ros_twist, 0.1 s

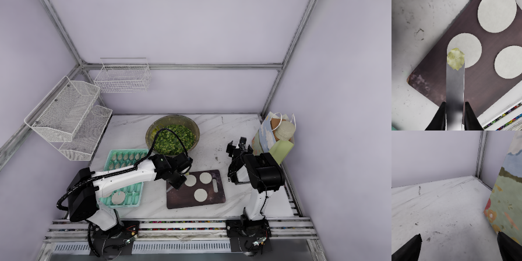R 412 -328 83, 92 -33 -19, -33 -94 2, 93. L 188 21 99, 18 -16 -97, -67 -75 0, 19. Camera -131 -60 876, 64 -1 -77, -1 -100 0

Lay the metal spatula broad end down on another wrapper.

right_twist: {linear: {x: 0.000, y: 0.000, z: 0.000}, angular: {x: 0.00, y: 0.00, z: 0.00}}
right_gripper: {position: 0.093}
left_twist: {linear: {x: -0.035, y: -0.007, z: -0.088}, angular: {x: 0.00, y: -0.04, z: -0.01}}
left_gripper: {position: 0.015}
